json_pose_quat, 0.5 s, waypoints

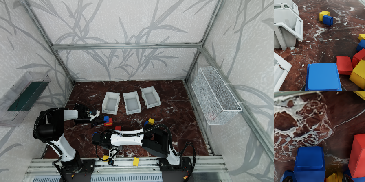R 126 69 46, 26 -2 -97, 15 99 2, 57. L 283 169 79, 9 -96 -28, -100 -10 0, 31. Camera -109 -68 886, 63 0 -78, -2 -100 -1
{"right": {"position": [0.126, 0.069, 0.046], "rotation": [0.130, 0.076, 0.989, 0.002], "gripper": 0.057}, "left": {"position": [0.283, 0.169, 0.079], "rotation": [0.405, 0.593, -0.536, 0.444], "gripper": 0.031}}

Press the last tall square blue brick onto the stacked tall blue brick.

{"right": {"position": [0.123, 0.064, 0.029], "rotation": [0.127, 0.074, 0.989, -0.009]}, "left": {"gripper": 0.000}}
